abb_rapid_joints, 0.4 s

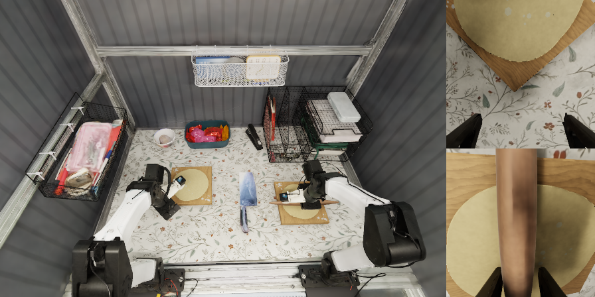R joints 6 84 47 -42 2 -84, 267 -277 43, 17 0 -99, 99 1 17, 35. L joints -3 73 47 -47 -1 44, 258 294 82, 27 -1 -96, -69 -70 -19, 88. Camera -117 65 882, 63 -1 -77, -2 -100 -1
T_ROB_R: MoveAbsJ [5.8,84.5,47.1,-42.1,1.6,-84.3], vmax, fine, tool0;
T_ROB_R: g_MoveTo 34.9;
T_ROB_L: MoveAbsJ [-2.9,72.9,46.7,-47.4,-1.3,43.8], vmax, fine, tool0;
T_ROB_L: g_MoveTo 87.8;

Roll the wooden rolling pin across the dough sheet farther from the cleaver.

T_ROB_R: MoveAbsJ [4.7,91.9,55.1,-41.9,1.6,-85.5], vmax, fine, tool0;
T_ROB_R: g_MoveTo 34.3;
